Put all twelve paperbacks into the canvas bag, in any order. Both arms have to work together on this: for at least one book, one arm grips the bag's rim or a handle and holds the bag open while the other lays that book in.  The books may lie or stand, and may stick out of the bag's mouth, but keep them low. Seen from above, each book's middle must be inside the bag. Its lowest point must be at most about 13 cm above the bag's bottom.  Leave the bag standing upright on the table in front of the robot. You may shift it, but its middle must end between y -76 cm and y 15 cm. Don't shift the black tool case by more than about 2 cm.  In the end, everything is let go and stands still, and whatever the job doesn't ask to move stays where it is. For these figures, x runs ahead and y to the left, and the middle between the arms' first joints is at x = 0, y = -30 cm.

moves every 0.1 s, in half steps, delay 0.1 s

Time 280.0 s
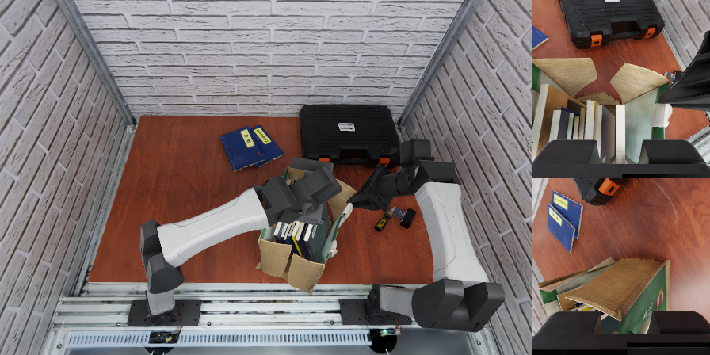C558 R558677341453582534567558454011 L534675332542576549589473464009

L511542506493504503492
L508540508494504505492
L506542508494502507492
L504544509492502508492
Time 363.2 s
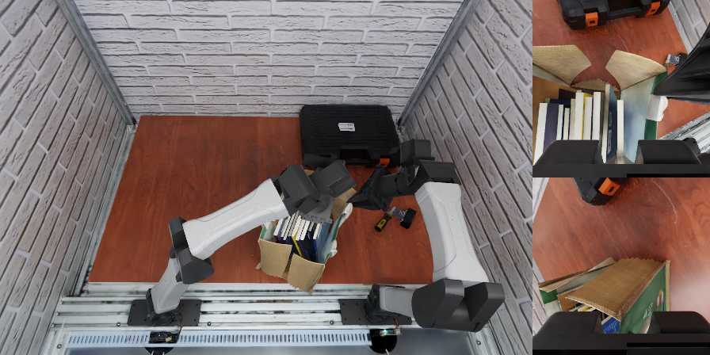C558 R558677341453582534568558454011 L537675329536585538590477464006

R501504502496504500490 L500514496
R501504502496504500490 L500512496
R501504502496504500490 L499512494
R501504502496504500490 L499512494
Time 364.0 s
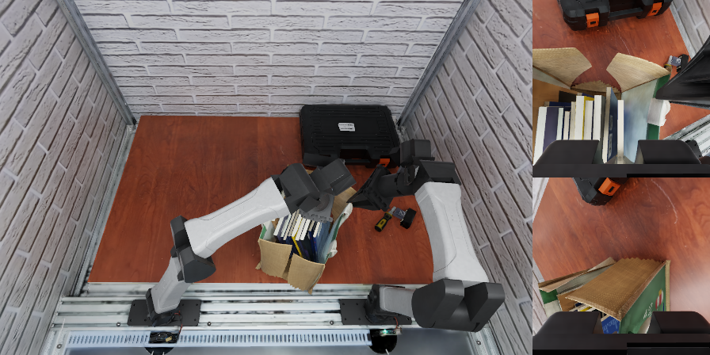C558 R558677341453582534568558454011 L537676330536585538591477465006

R503504501496504500490 L497508493
R501504502496504500490 L495508494497500503514
R500504500496504500490 L494508492497500503513
L488504492496502506513
R501504502496504500490 L477494497498500505500
R501504502496504500490 L476476500
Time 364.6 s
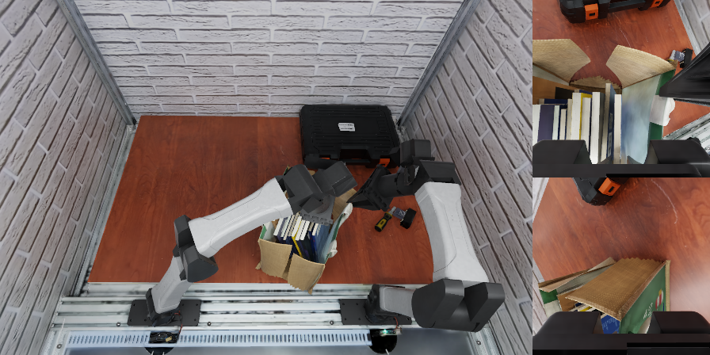C558 R558677341453582534568558454011 L537680328533588534591479465018

R501504502496504500490 L480460504
R500504500496504500534 L485440507509500491500
R501504502496504500534 L490424511513500485500
R501502502496506500530 L490408507519500478500
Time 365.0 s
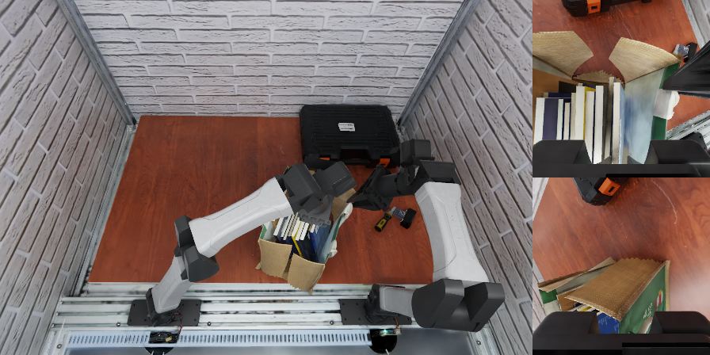C558 R559678341454583533569556454041 L536676328534588533591478465018

R497498499497506503508 L488396503522502475500
R500486485495504504500 L456380495530506474522
R502480471491502504500 L425362490537510470522
R512456462494498505500 L375362485542518481511
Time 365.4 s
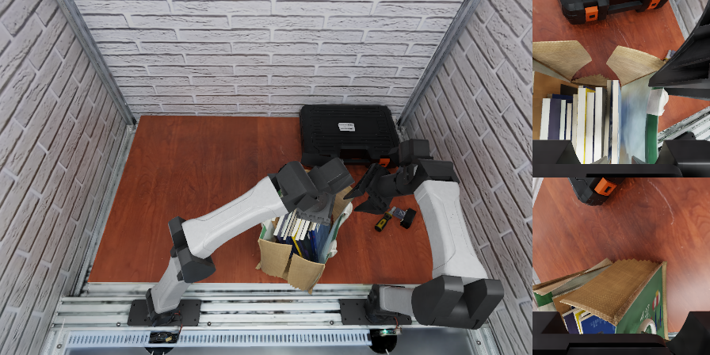C558 R559679340454584530569554452045 L529669325539585536589476461042

R523434459498494505500 L349372491546522490500
R546418481518492505500 L337392498546524499500
R561420499531488506500 L332414501544524506500
R583440520541490504500 L327426505542522512500
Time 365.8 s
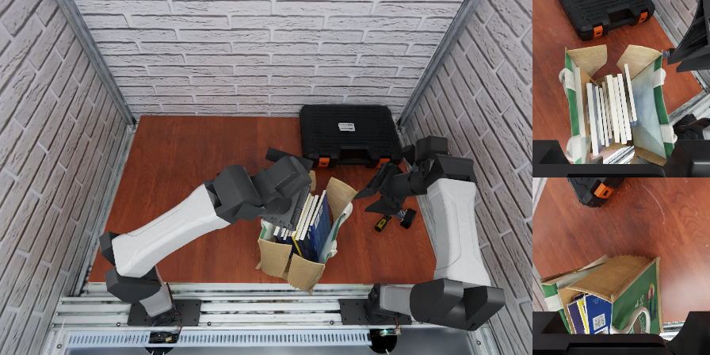C558 R569669339455581538568558456045 L507655321546578543582481446040

R596452534547490503500 L322430498541522514500
R580468532538494501500 L328432493539520513500
R559474524529496500500 L337434492537520510500
R524476514521494502500 L370446494531512506500
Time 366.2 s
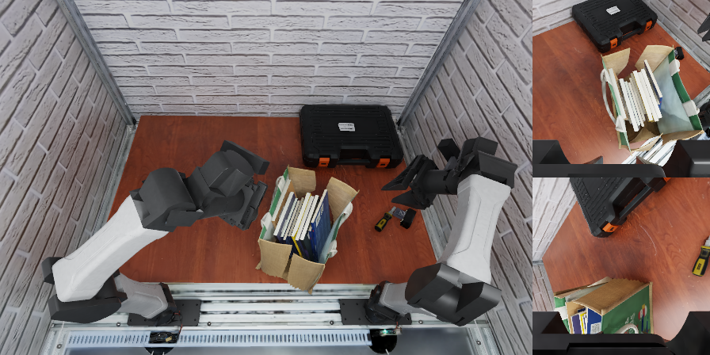C558 R584667343457576549568563462045 L483645321547572551579493439040

R507476510516494502500 L403458497526506504500
R497476508514496502500 L444474497517504503500
R497476508512498501500 L466484498511502504500
R497478508510498502500 L475488498510502502500
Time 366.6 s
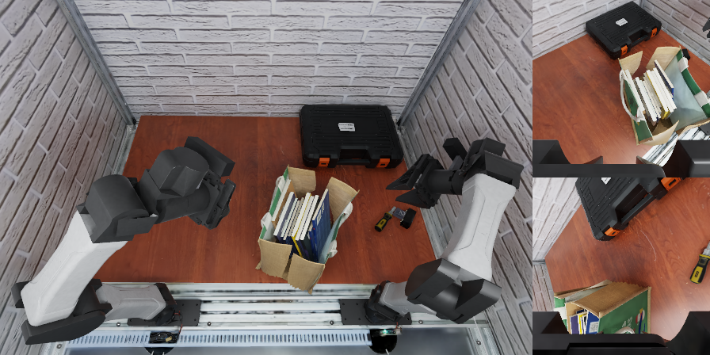C558 R584666343456574550568564465045 L477643321547570554577497437040

R497478508510498502500 L478486499509500500500
R496482506508498503500 L479484498510500498500
R497490503 L478484499510500498500
R498496501 L479484498510498498500
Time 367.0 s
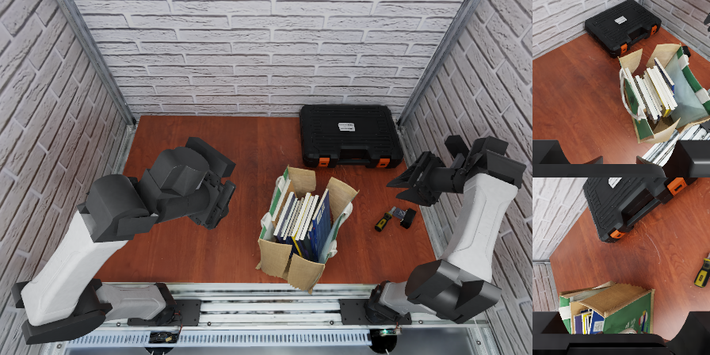C558 R584664344455572553568566468045 L476643321547570554577498436040

L484486498508498499500
L491492500
L497498503
hold
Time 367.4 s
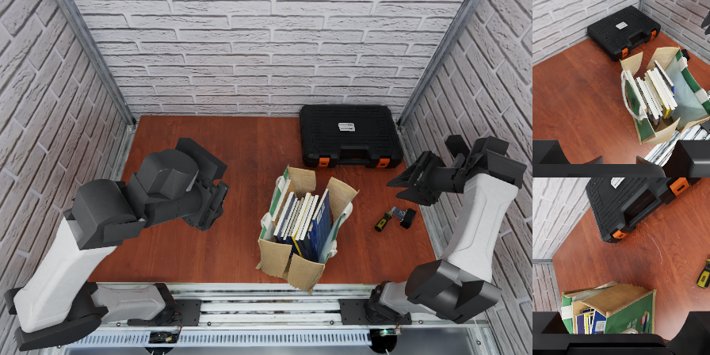C558 R583664344454571553568567468045 L474641321548568556577499436040

hold
hold
hold
hold
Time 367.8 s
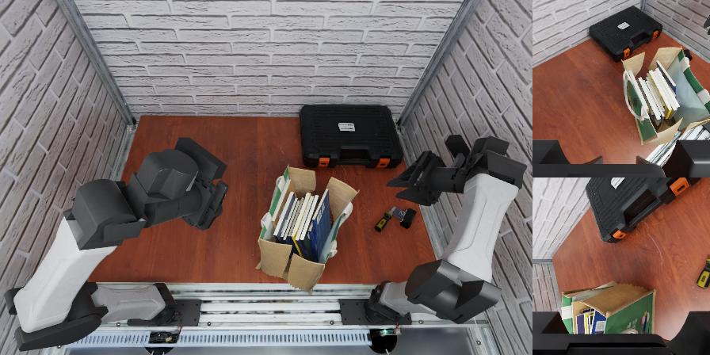C558 R583664344454571553568567468045 L474641321547568557577500437040

hold
hold
hold
hold
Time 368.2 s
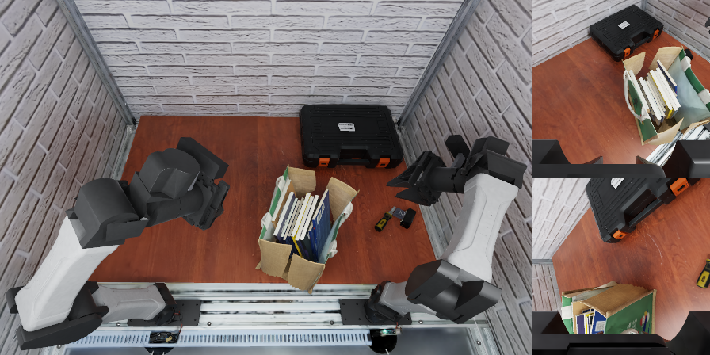C558 R583664344454571553568567468045 L474641321546568557577500437040

hold
hold
hold
hold
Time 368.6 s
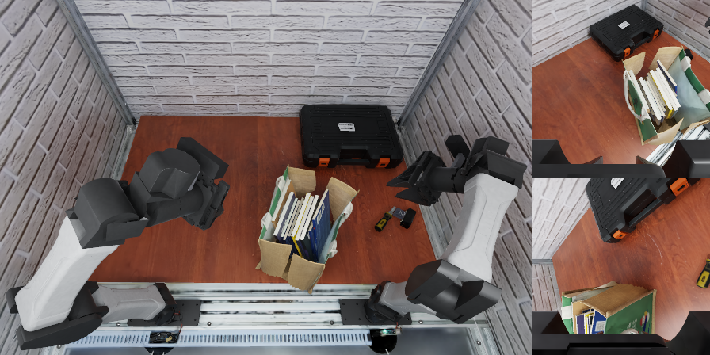C558 R583664344454572553568567468045 L474641321546568557577500437040

hold
hold
hold
hold
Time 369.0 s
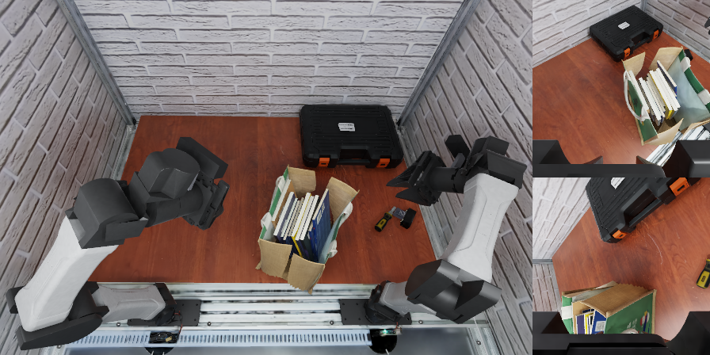C558 R583664344454572553568567468045 L474641321547568557577500437040

hold
hold
hold
hold
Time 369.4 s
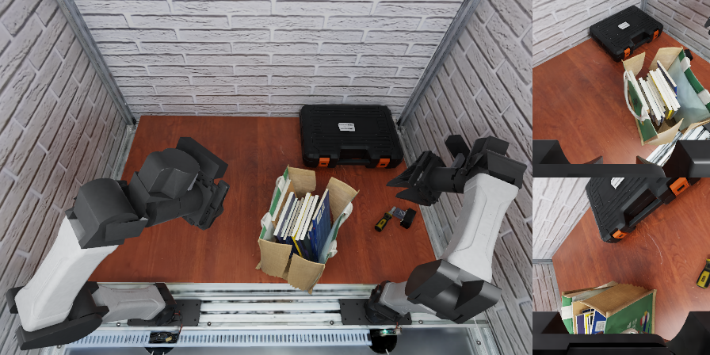C558 R583664344454572553568567468045 L474641321547568557577500437040

done
